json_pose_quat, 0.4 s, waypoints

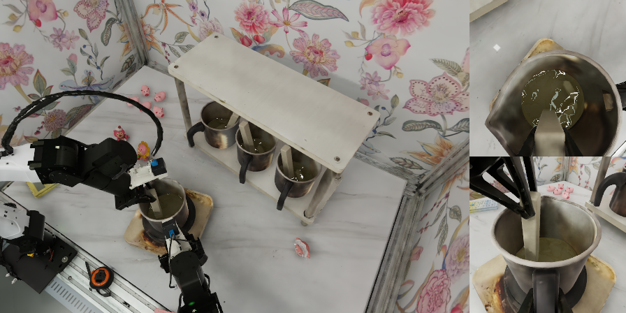R 202 -30 130, 53 80 -30, 83 -55 0, 18. L 236 63 169, 35 -37 -86, -68 -74 4, 23. Camera 51 -301 880, 47 28 -84, 51 -86 0
{"right": {"position": [0.202, -0.030, 0.130], "rotation": [0.280, -0.710, -0.380, -0.523], "gripper": 0.018}, "left": {"position": [0.236, 0.063, 0.169], "rotation": [0.114, 0.901, -0.346, 0.236], "gripper": 0.023}}

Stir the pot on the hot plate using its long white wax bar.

{"right": {"position": [0.201, -0.030, 0.130], "rotation": [0.281, -0.708, -0.381, -0.524], "gripper": 0.000}, "left": {"position": [0.231, 0.062, 0.173], "rotation": [0.126, 0.900, -0.348, 0.231], "gripper": 0.000}}
